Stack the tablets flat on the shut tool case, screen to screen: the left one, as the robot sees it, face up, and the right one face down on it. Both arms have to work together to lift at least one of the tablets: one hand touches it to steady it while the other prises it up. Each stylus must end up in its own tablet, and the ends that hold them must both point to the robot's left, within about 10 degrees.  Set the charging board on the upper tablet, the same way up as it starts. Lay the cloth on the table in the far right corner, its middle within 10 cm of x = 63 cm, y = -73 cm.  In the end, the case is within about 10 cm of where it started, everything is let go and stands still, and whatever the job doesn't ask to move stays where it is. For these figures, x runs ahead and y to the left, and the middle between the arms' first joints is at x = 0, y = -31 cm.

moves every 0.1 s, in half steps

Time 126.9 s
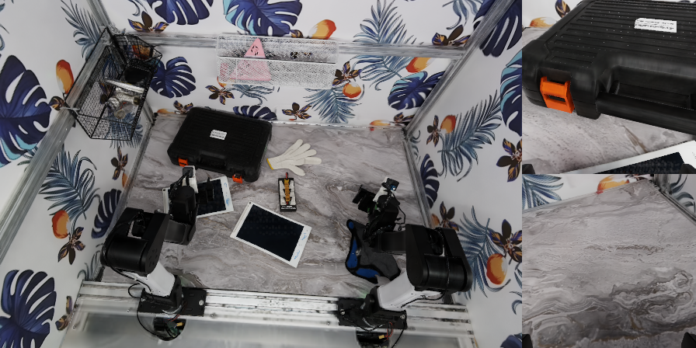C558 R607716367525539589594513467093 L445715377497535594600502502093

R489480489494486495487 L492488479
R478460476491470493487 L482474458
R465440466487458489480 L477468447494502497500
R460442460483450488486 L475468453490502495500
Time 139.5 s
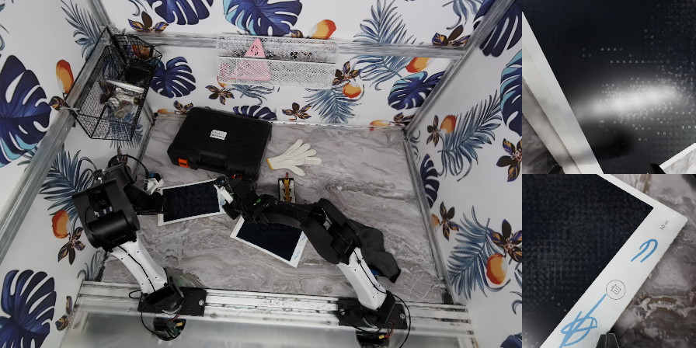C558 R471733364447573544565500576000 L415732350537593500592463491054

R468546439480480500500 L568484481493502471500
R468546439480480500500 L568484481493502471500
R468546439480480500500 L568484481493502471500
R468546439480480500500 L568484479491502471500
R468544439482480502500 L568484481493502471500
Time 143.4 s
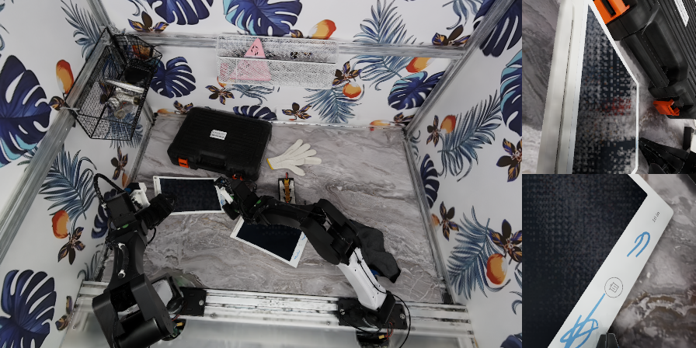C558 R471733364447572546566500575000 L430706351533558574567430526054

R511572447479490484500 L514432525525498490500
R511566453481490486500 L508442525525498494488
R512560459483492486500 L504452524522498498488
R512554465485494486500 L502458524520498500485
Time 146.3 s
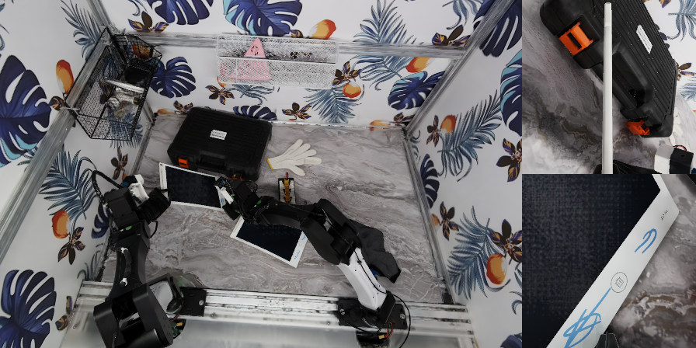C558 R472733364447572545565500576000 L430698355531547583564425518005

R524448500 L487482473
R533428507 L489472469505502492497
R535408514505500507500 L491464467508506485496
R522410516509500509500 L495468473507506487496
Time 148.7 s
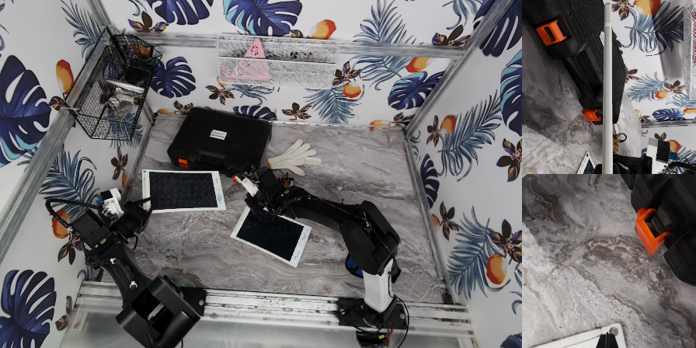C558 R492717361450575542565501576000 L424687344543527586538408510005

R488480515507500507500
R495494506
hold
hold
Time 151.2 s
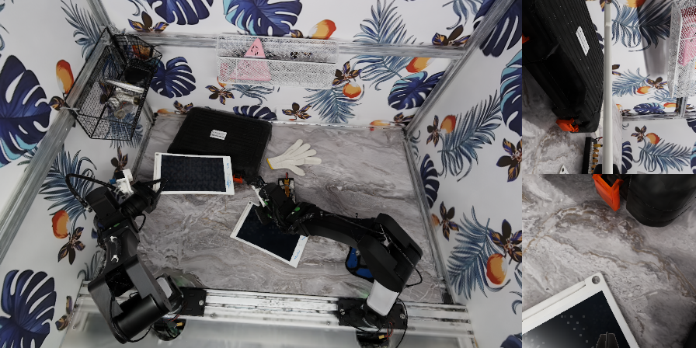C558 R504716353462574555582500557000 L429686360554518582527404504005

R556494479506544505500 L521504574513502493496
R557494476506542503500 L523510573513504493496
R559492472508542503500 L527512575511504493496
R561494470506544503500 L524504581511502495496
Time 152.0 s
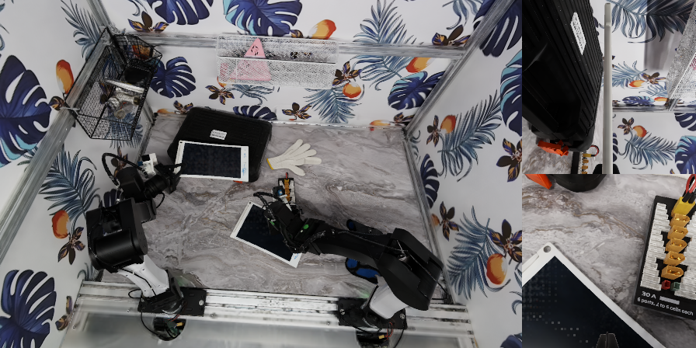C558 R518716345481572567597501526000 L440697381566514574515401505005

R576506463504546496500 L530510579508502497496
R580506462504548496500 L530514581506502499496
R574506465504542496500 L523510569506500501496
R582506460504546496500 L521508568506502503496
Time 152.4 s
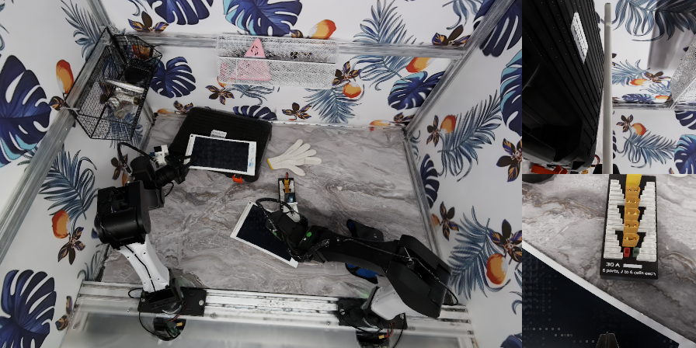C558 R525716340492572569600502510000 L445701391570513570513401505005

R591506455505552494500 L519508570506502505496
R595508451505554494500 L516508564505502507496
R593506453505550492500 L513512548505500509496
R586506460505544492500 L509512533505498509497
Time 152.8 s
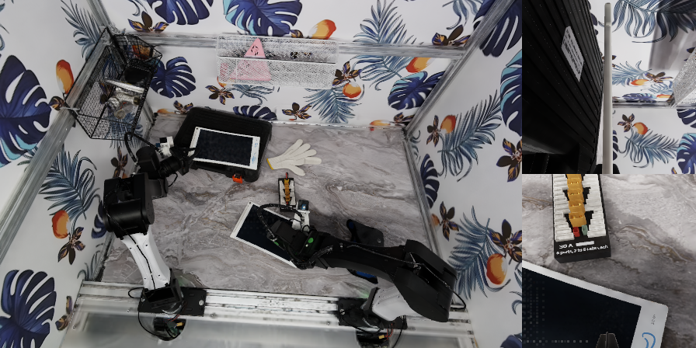C558 R535717333507573568599503487000 L448702401573513567515401503005

R569502471507534491500 L504510524505496509496
R561502476507528491500 L502508518505496509496
R557502477507524491500 L501506514505496507496
R555500477507522491500 L503504514505496507496
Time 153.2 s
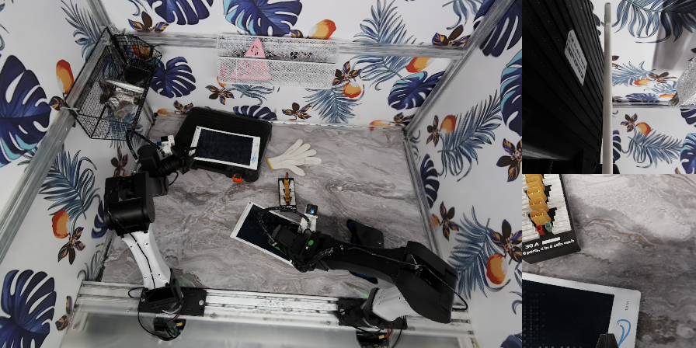C558 R540717330515573567597504474000 L448703402573514567516401503005

R550500479507520489500 L503504514507496507496
R548498481507518489500 L503504512507496507496
R546498482507516489500 L503504512507496507496
R546498484507516489500 L503502512505494507496
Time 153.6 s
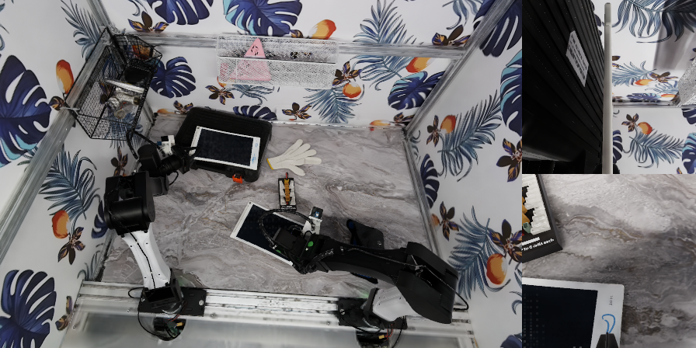C558 R543718328520573566594504467000 L448703402573514567517401503005

R546498484505514488500 L503502512505496507496
R540496486505510488500 L503500510506496505496
R535496489507506489500 L499500508504496502496
R531496491507504489500 L498500504
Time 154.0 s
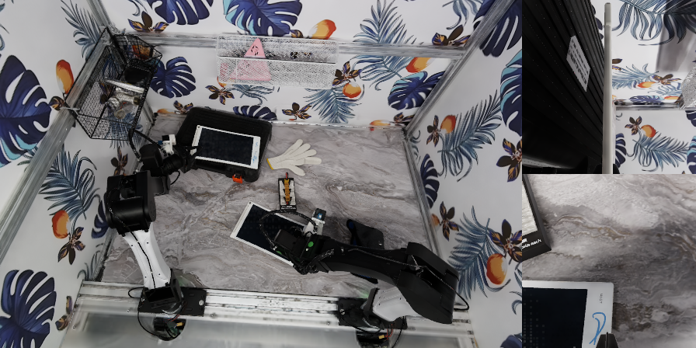C558 R545718327522573564593504463000 L449704404572515568519402502005

R529496493507504487500
R527496495507502487500
R527496495507502487500
R524496496505502488500
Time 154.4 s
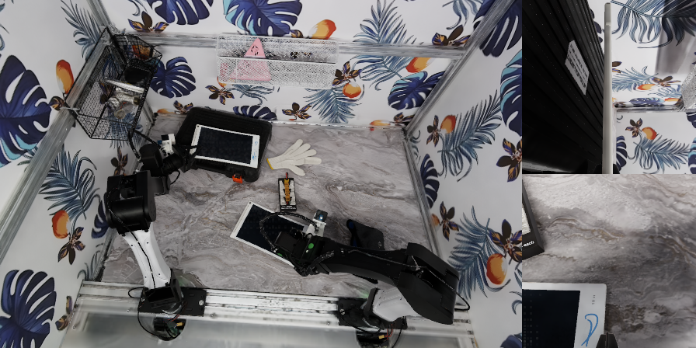C558 R547718327525571566593502463000 L449703404571514569519402501005

R516496498503502492500
R508496501
hold
L502504498
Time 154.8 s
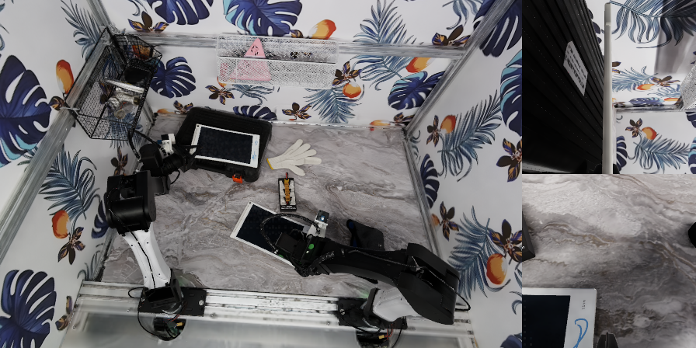C558 R549717327527570566593500462000 L449703404571514569519402500005

L500504498
L500504498
L500504498
L500504498
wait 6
R502506504 L498508498502496516514
R505512509 L494516497505492531509
R507518515 L492522499508488545518
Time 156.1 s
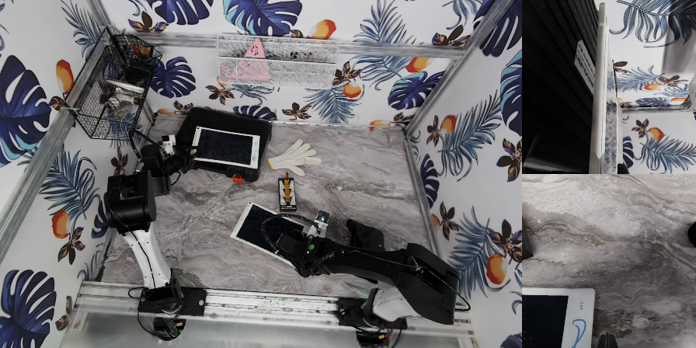C558 R549718327527570566593499462000 L449706404570518569525403501016

R504520519 L490516501511486553510
R502522520 L486506503515486554515
R500524520 L480506502515486554509
R500526518 L474508501510488543507
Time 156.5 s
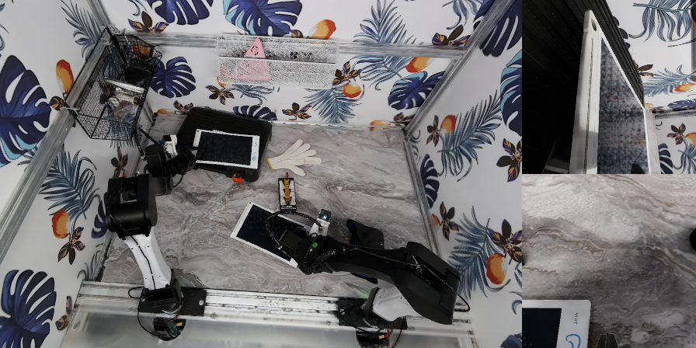C558 R551720329528569567592500462000 L448709404562529573545411498033

R498528516498500502500 L470508501507490533500
R496530516 L470500501506492523500
R497530514 L470494501504494517500
R497530512 L468494501503494512500
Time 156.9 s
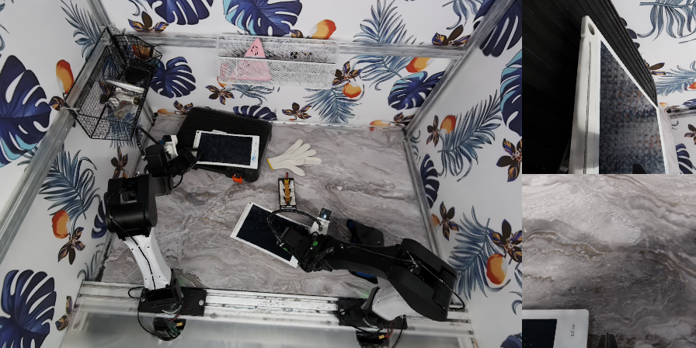C558 R552723331528569567592501461000 L447711404560531574551414495034

R497530510 L462496502501494510500
R495530508 L457496504499492510500
R495528508 L453496505499492510500
R493528505 L449496507499490510500
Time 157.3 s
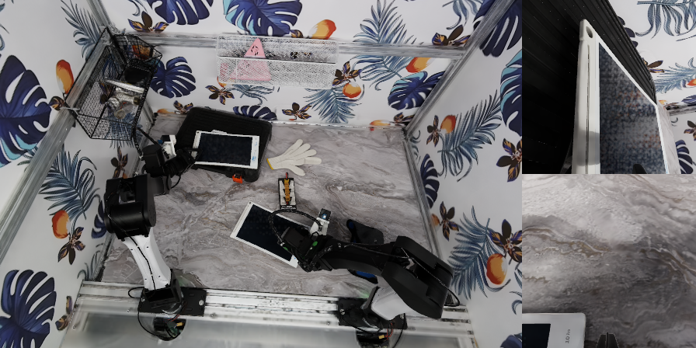C558 R553726332528569567592500461000 L446710403561531573551414493035

R493526505 L443498508499488510500
R494526503 L439498506497488510500
R494526501 L443498502497490510500
R496526502 L459496488497492508500
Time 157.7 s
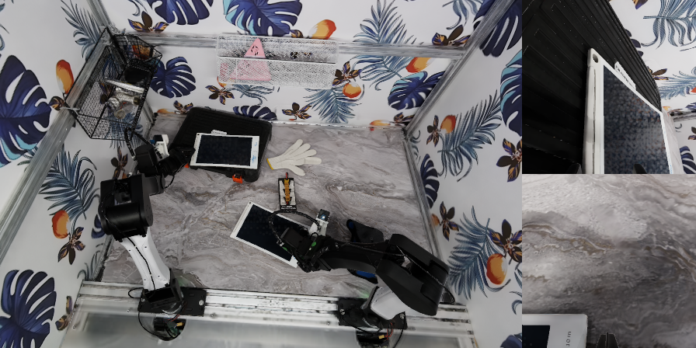C558 R552727332528569567592501461000 L440710404558531575553415495035

R496526502 L470494475497496508500
R496524502 L480492454495496506500
R496522502 L486488438495498506500
R496522502 L495482431499500508500
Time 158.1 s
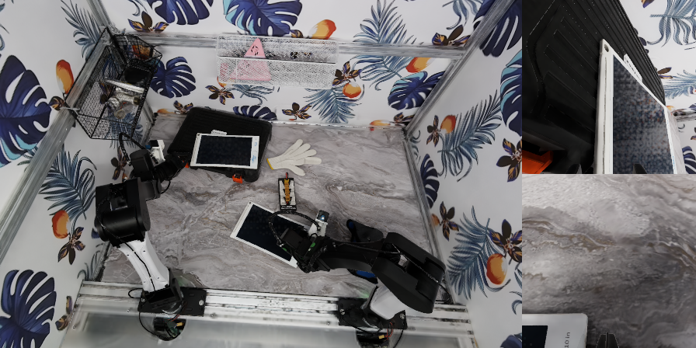C558 R552729332528569567592501461000 L436710397556533576553415498035

R498522500 L499474434503502510500
R498522500 L509474433506504519500
R498520500 L515476433507506527500
R498520502 L523478434510508539508
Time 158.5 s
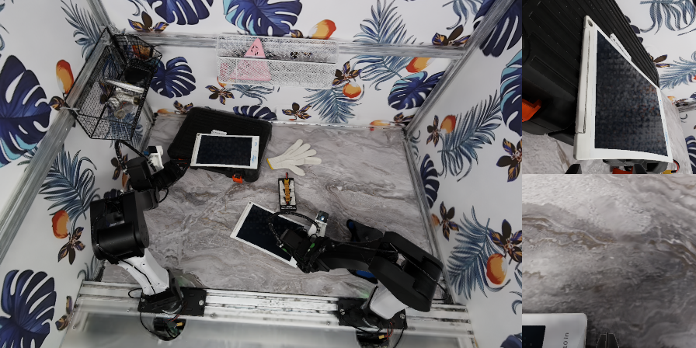C558 R552731333528569567592501461000 L438706387555534576559419494036

R498520500 L526480436511508549508
R498522500 L526488440511508551508
R498520500 L523496448507508549500
R498520500 L513504455504504543500
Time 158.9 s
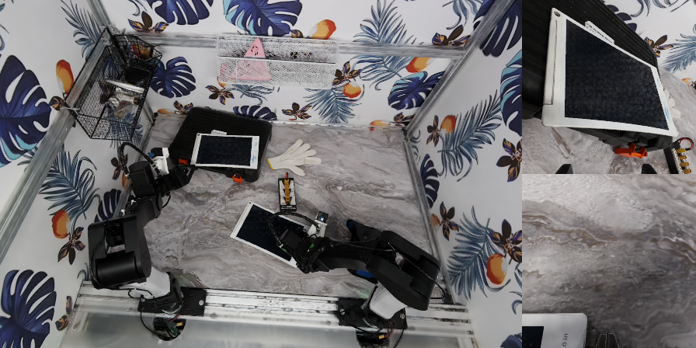C558 R552732333528569567592501461000 L443701379552538576573434483045

R498516500 L503512468499502532500
R498516500 L501514470499500528505
R498516500 L501512472499500526505
R498518500 L505508470500500524500
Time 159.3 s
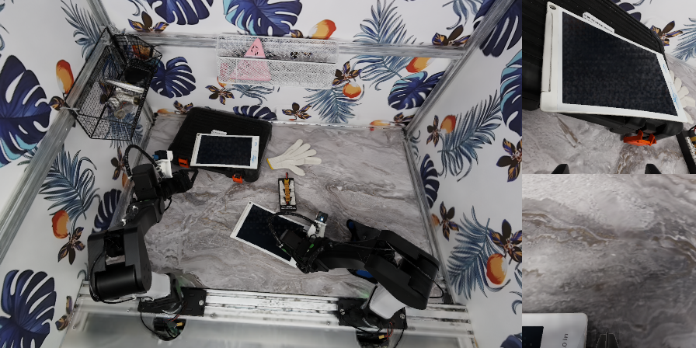C558 R552732333528569567592501461000 L445702376549543576580443481050

R500514500 L505502474500500524500
R500510500 L502502476500500522500
R500510498 L500504476500500522500
R500510498 L501508474498500520500
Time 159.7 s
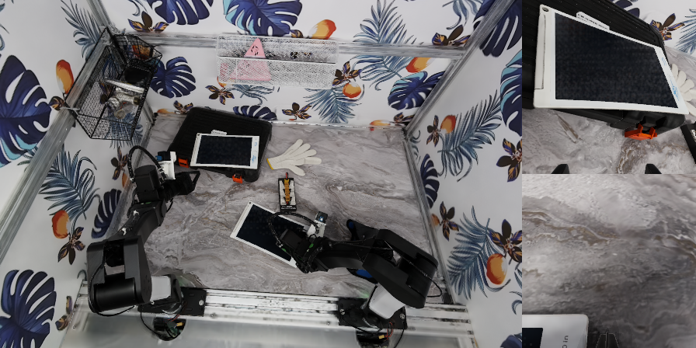C558 R552733333527569567592501461000 L446700373547544577584450478050

R500510496 L498508478498500516500
R500510496 L498508484497498514500
R500510496 L495510487495498510500
R500510496 L495510489495498510500
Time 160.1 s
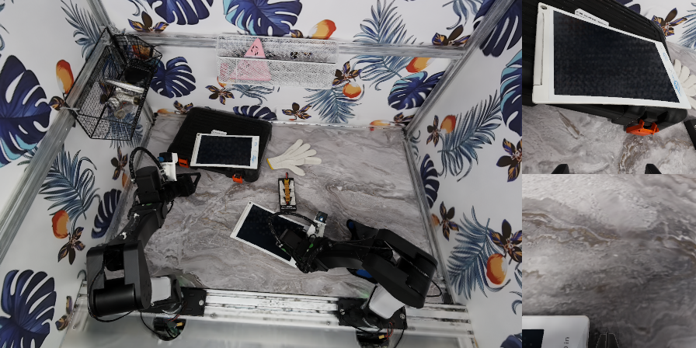C558 R551733333527569567592501461000 L447701372546546576585453478050

R500510496 L495508489497498508500
R501510494 L495506491497498508500
R501510494 L497504492497498506500
R503510494 L497504494
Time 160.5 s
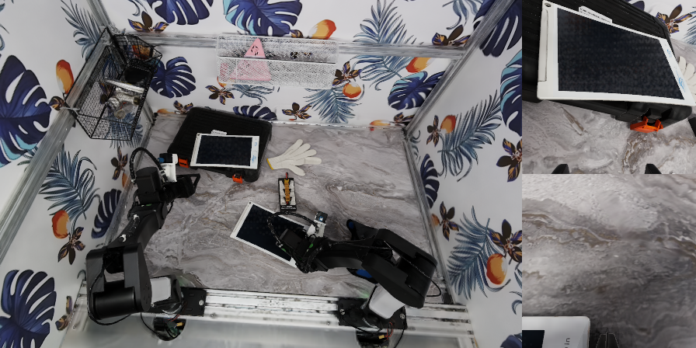C558 R551733333527569567592501461000 L446701371544547576587455479050

R501510494 L498502496
R501510494
R503510494
R501510494
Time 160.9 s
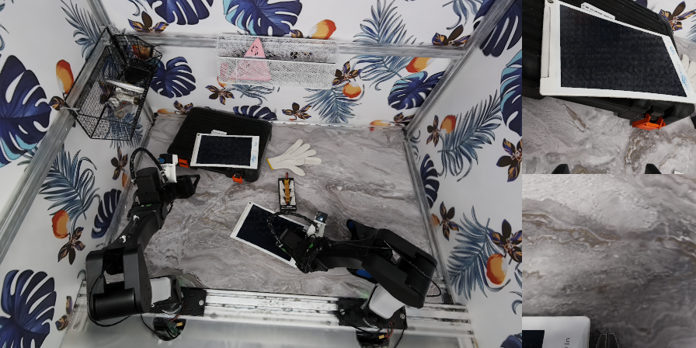C558 R551733333527569567592501461000 L446702371543549576587455479050

R501510494
R501510494
R498504496 L508502497500512504500
R496500496 L517504494499522508500
R488498501 L523506492499532510500
R480496504 L527502495499536512500
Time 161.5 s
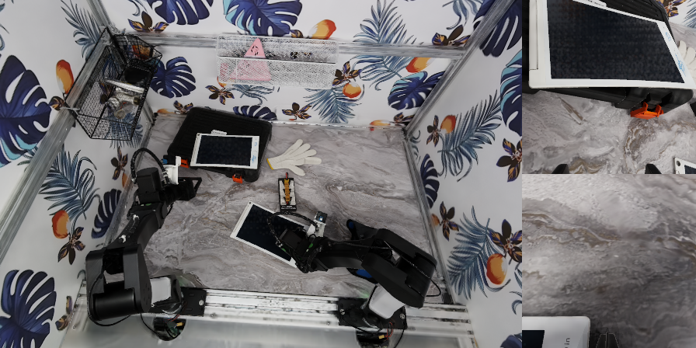C558 R551733333528569567592500461000 L448703369547551572587459472050

R467496509 L528502497501540512500
R457496512498496502500 L531504493499540512500
R448494515498494502500 L531506491499542512500
R441496512500492504500 L531506489497542512500
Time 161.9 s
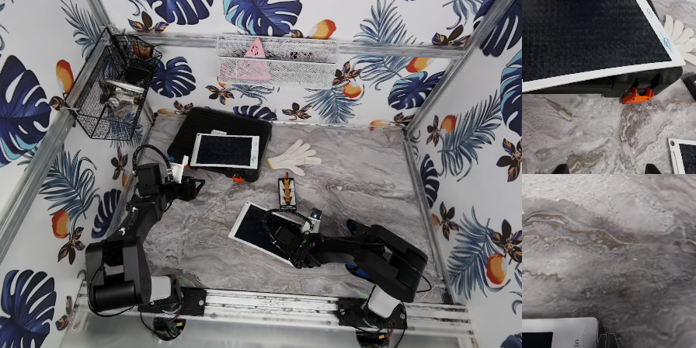C558 R547733336529569566592498462000 L451704368555555563584465458050

R434496514499490506500 L533506489497542512500
R433496511499488506500 L533508487497542512500
R433496511497488506500 L534510485497542512500
R430496513497488506500 L532510483495542510500
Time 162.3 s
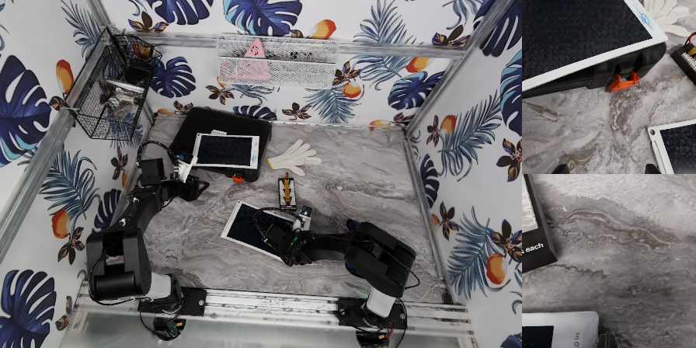C558 R540733338526569568594498465000 L455705367561560552577472443050

R428496513498488504500 L532510483495542510500
R431496511500486504500 L530508483495542510500
R433496509500486504500 L532508481495542510500
R435496510498488504500 L530510481495540510500
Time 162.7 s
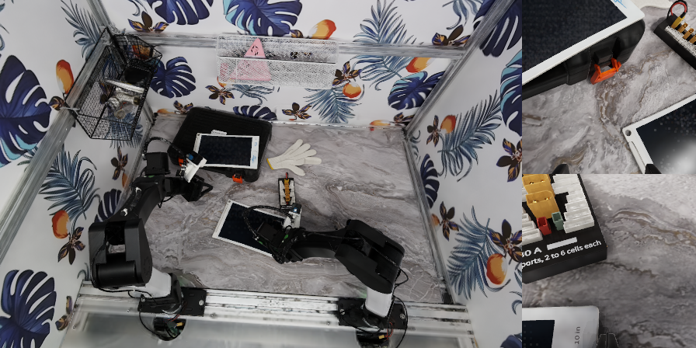C558 R533733340523569569595498470000 L458706366564565541568476431050

R445492507498488504500 L532510481493540507500
R455486504498488504500 L530510481493540509500
R476474496500486502500 L528510481493540509500
R484458494500482504500 L526510478493540509500
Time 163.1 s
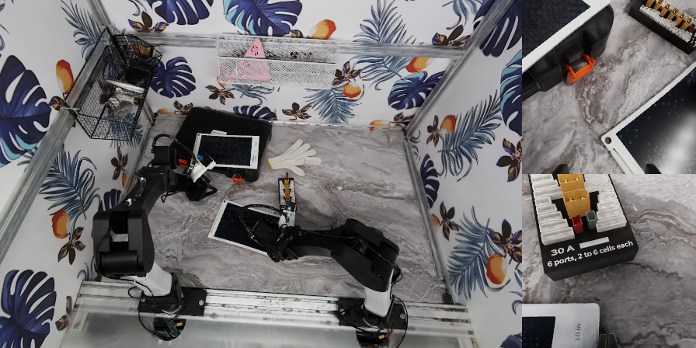C558 R528733341521570568597497474000 L463707364567570526553481417050

R479452484502472502500 L524514478491538511500
R474446477506464501500 L522516480491536513500
R457448472510456497500 L522516478491536513500
R447456469511450493500 L520516478491536513500
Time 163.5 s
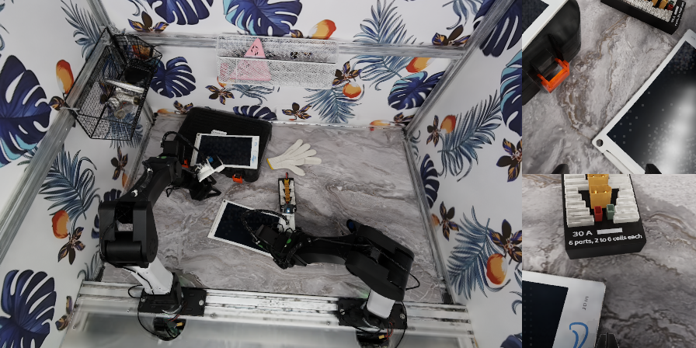C558 R527729337511570571599493491000 L467708362565574514538484409050

R441460468513448493500 L520516478489536513500
R441458468513446493500 L520516478488536515500
R439456468515446493500 L518516476488536515500
R437452468515446495500 L518516476488536515500
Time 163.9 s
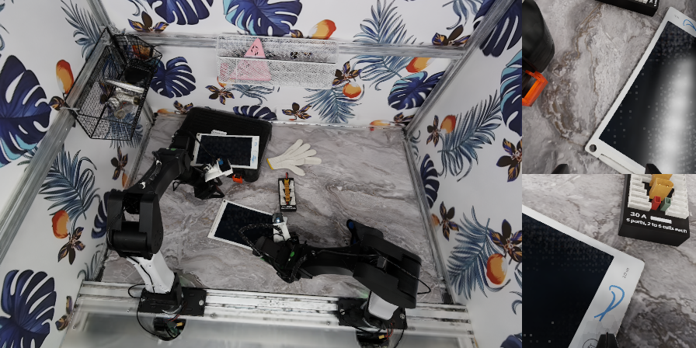C558 R521728331497568573597485518000 L470709361561579502521487403050

R435452467515446495500 L517516474486536515500
R437454466515446495500 L517516474486536515500
R435454465515446495500 L517516474486536515500
R435454463514444497500 L515516471486534515500
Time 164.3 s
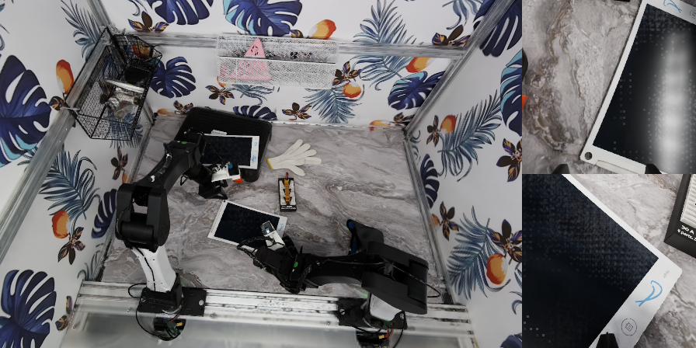C558 R514726325483567572588477542000 L474711360554584492504488401050

R435454463512444497500 L515516473484534517500
R436454461512444497500 L515516471484534517500
R434452459512444497500 L515516473484534517500
R434452457512444497500 L513518469484534517500
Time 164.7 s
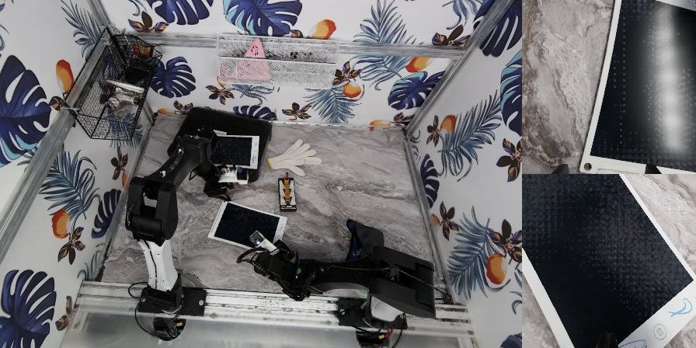C558 R507724319468567567571470563000 L478712358545588482487487402050

R436454455512444497500 L511516469484534519500
R436454455512444499500 L511516469484534519500
R440456456510446499500 L509514471484532519500
R444456460510452501500 L505514470484528517500
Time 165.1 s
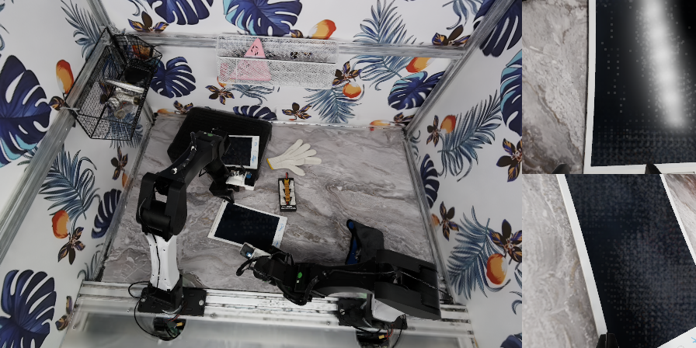C558 R501723313457568559551464578000 L481713357534591476471485405050

R449454465510458503500 L501512472482524514500
R456454476507470507500 L496510476483516512500
R458452480507474509500 L496510478483512510500
R460452482507478511500 L496510476483510510500
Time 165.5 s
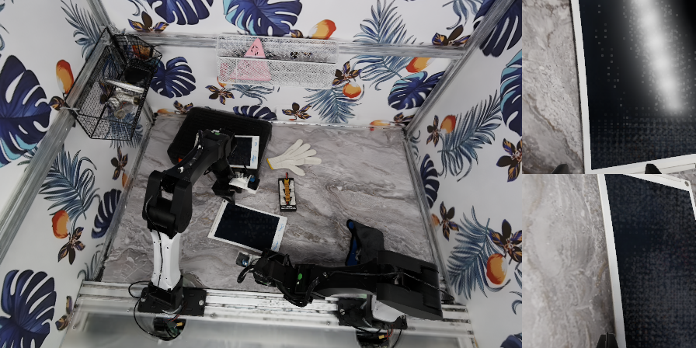C558 R499724309452570553536460584000 L482714356528592472463483409050

R458450480507478513500 L498508476483510510500
R456446480505478513500 L500508476485510509500
R454444481505478515500 L500508478485510509500
R453444483505480515500 L498510478485510509500
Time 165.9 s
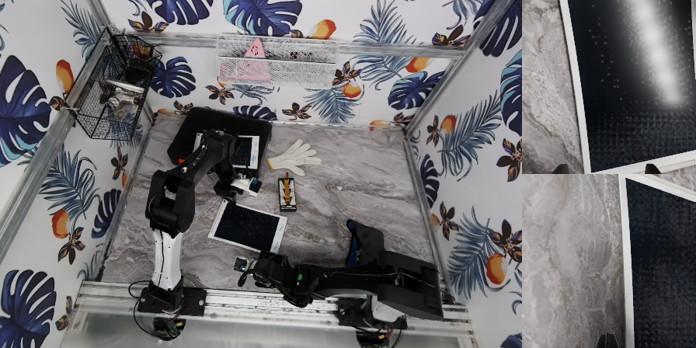C558 R497723307449571549527459587000 L483714355524593471459482411050

R459446486505484515500 L498508480483508508500
R463448490505490515500 L496508480483504506500
R467450493504494517500 L494508481483502506500
R468448495504496517500 L492506479483500506500
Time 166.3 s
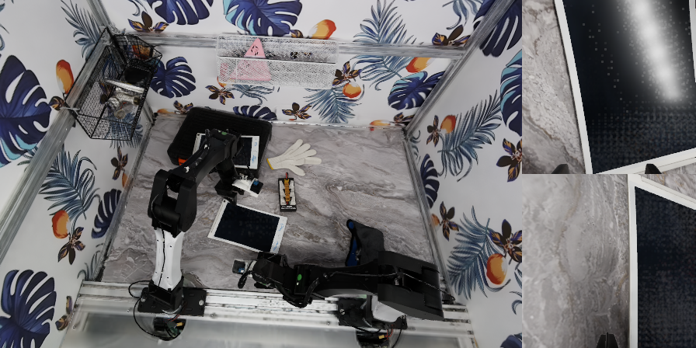C558 R496723306448571548524458588000 L483715355522593470456482412050

R468450495502496516500 L494506481483500506500
R470450497502496516500 L494506481485498505500
R474456497503498514500 L496506483487498505500
R484472498501498510500 L496502483490498503500
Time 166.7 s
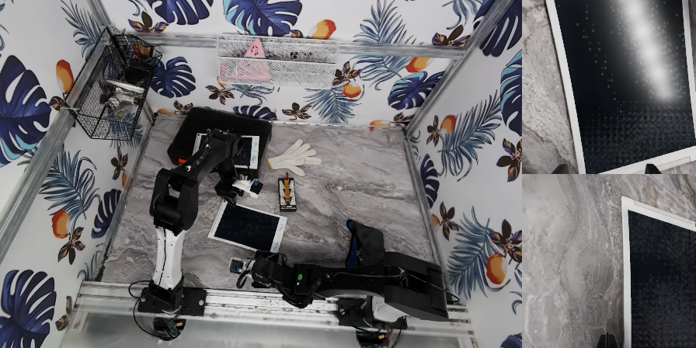C558 R493718305443567548525459588000 L483715354520592466457477413050

R492488497 L497500490492498501500
L501500494
hold
hold
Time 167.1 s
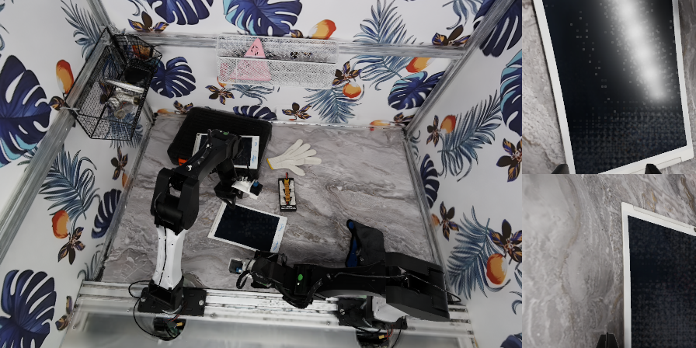C558 R492717305442567547525459588000 L482716353519591463457474414050

L504498502
L504498502
L504498502
hold
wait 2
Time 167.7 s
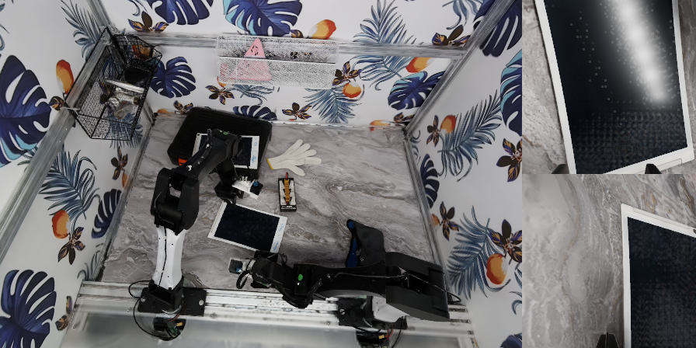C558 R492717305442566547525459588000 L483716353520591463457474414050

hold
R490516517500502500500 L516512504507510513500
R481530532500506500500 L531522507510520525500
R471546545500508500500 L543534508515528536500
R473558554500508496500 L540544506514532544500
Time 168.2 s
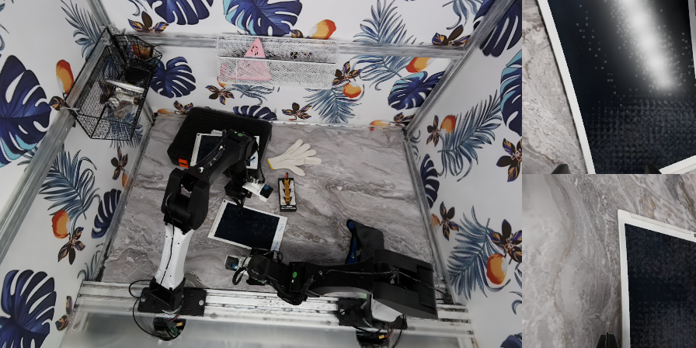C558 R489720309442566548527459587000 L491718354509594467450475417050

R477556550500508496500 L522544504513528548500
R477548546500506498500 L511540509514524546500
R480542536 L497536508510516537500
R487542529 L487534505507512531500
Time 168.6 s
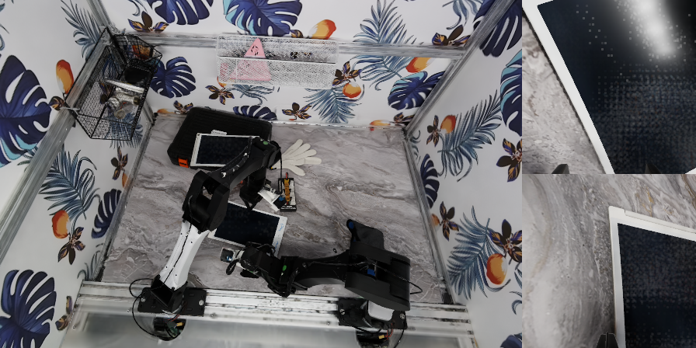C558 R485725314444566550529459586000 L497724354491595472444472422050

R496540520500504498500 L480532500506506523500
R501538514 L480532500504504517500
R503530510 L482524500503502510500
R505532511 L484526502503502508500
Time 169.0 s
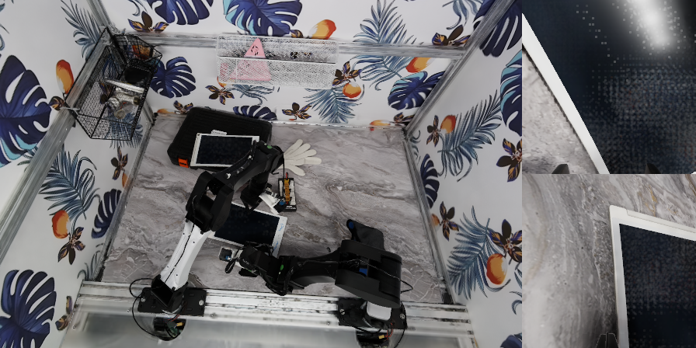C558 R483728316443565550530459586000 L496728354484595473444469423050

R507532511 L486528503503502506500
R509534509 L488526503503502506500
R511538509499502494500 L488524501503502506500
R511538509499502494500 L490522503503502506500
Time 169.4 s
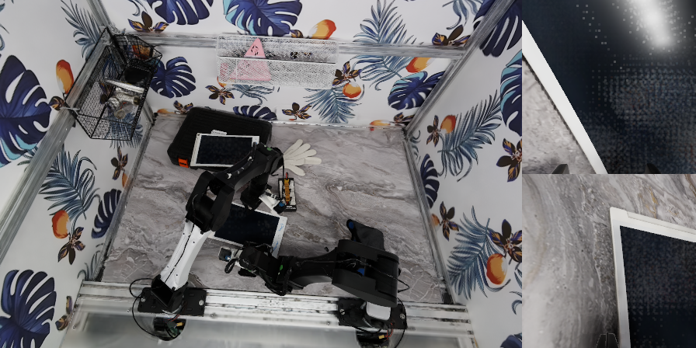C558 R483729316442564551530459586000 L496730353484595473444469423050

R513544509499502494500 L488524501503502506500
R515546508497502494500 L486524501503502506500
R516542506497502494500 L486520501501502508500
R518538504497502492500 L488514503503502506500
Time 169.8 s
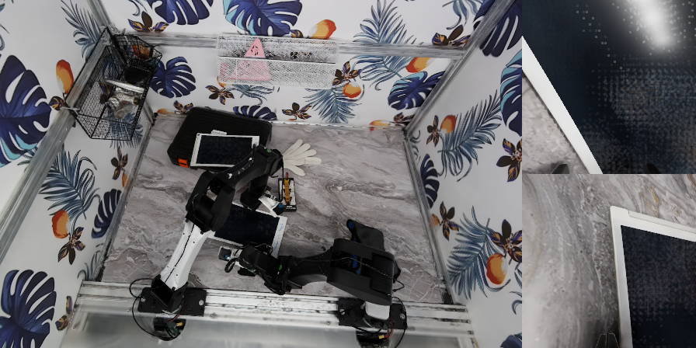C558 R482730317442563551531459586000 L496732353484595473444469423050

R518536504497502492500 L487510505503502506500
R520536504497502492500 L487512505503502506500
R520536504497502490500 L488510503501502506500
R520538504497502490500 L490510501501502506500
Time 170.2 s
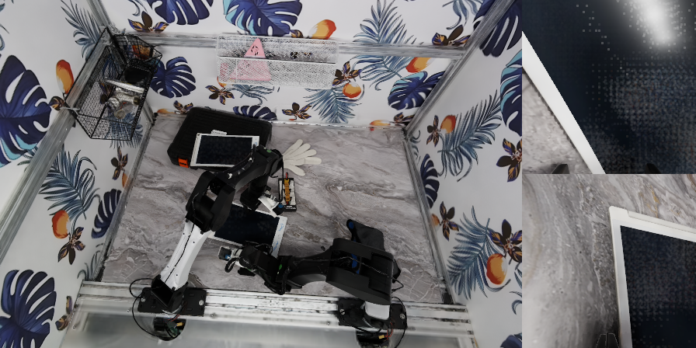C558 R482731317442564551531459586000 L495732354483595474444469423050

R520534502497502490500 L492508499
R514524499499502494500 L494506499
R512518497 L496504500
R512516497499500494500
